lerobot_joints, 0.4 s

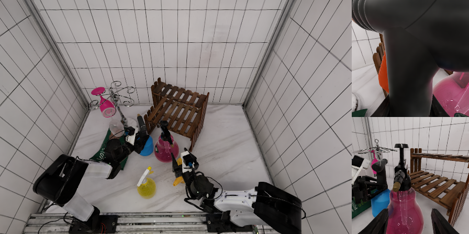R joints 63 69 12 64 41 -5, 238 -80 211, 92 37 10, 37 -93 1, 59. L joints -22 95 28 61 15 1, 380 102 151, 79 -61 -10, -61 -79 2, 42. Camera -126 -59 887, 65 -1 -76, -1 -100 0
{"right_j1.pos": 62.7, "right_j2.pos": 68.8, "right_j3.pos": 11.7, "right_j4.pos": 64.2, "right_j5.pos": 41.2, "right_j6.pos": -5.0, "right_grip.pos": 64, "left_j1.pos": -22.1, "left_j2.pos": 94.7, "left_j3.pos": 27.8, "left_j4.pos": 61.1, "left_j5.pos": 15.5, "left_j6.pos": 1.1, "left_grip.pos": 45}

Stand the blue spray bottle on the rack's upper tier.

{"right_j1.pos": 62.7, "right_j2.pos": 68.8, "right_j3.pos": 11.7, "right_j4.pos": 64.2, "right_j5.pos": 41.2, "right_j6.pos": -5.0, "right_grip.pos": 64, "left_j1.pos": -23.0, "left_j2.pos": 77.5, "left_j3.pos": 50.5, "left_j4.pos": 17.1, "left_j5.pos": 7.2, "left_j6.pos": 2.3, "left_grip.pos": 25}
